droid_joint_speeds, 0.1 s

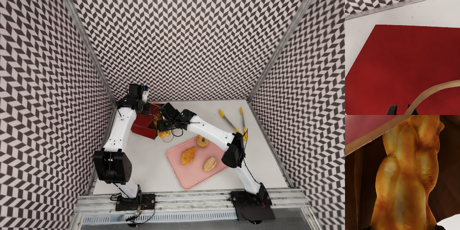R joints 53 133 133 -53 3 32, 361 163 185, 40 45 -80, 40 -87 -29, 55. L joints -6 94 95 -51 2 9, 439 259 262, 63 -9 -77, -23 -97 -7, 8. Camera -112 116 881, 62 -2 -78, -3 -100 0

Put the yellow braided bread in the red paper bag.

[0.00, 0.04, 0.12, -0.09, 0.01, 0.00, 0.44, 0.00, 0.00, 0.00, 0.00, 0.00, 0.00, 0.92]
